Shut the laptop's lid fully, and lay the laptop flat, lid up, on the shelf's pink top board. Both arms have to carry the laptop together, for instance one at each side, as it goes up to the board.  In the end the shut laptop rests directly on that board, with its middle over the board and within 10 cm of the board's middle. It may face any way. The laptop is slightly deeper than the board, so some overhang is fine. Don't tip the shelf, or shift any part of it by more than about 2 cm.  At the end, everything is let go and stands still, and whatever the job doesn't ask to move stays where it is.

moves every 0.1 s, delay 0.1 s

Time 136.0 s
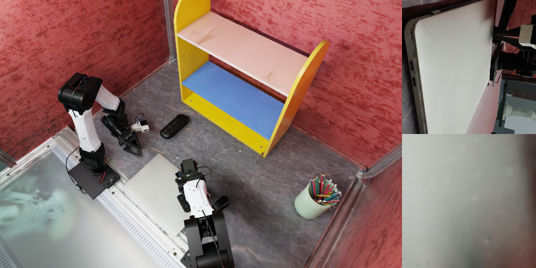C557 R496749325496600504585501552000 L440738375571531437524405480088

R505517494499495499500 L519518487500496499500
R506517494499497498500 L519518491501495498500
R506517494499498498500 L518512496501495498500
R506517494 L517509498502496498500
R506517494 L514509498504498499500
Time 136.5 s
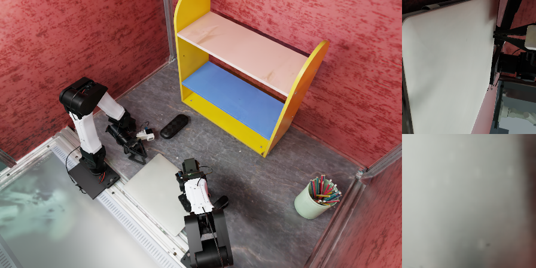C557 R496749325495600503583502555000 L446742368571529436524404484088

R506517494 L511509498504498500500
R506516494 L510509498504498501500
R506517494 L509509498503498501500
R506517494 L509509497503499501500
R506517494 L510509496
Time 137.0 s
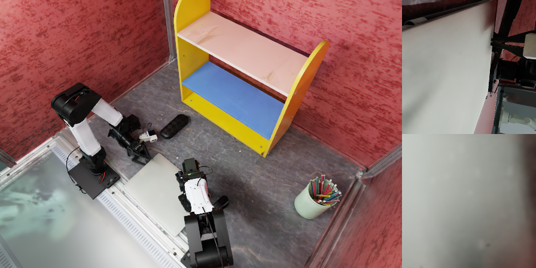C557 R496749325495600503583502555000 L450742366573529438523404483088

R506517494 L509509495503500501500
R500500500500500500500 L500500500500500500500
L500500500
R500500500 L498500502
hold
